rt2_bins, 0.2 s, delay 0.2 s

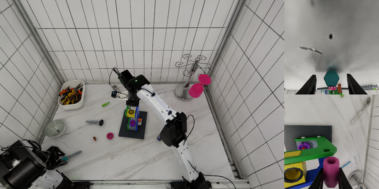R 410 -7 204, 35 12 -93, 93 -13 34, 25. L 150 379 21, 22 -39 -89, 87 49 0, 50. Camera -126 -65 893, 65 0 -76, 0 -100 -1

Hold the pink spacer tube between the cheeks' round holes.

0 128 128 124 128 127 128 255 128 128 128 128 128 128 119
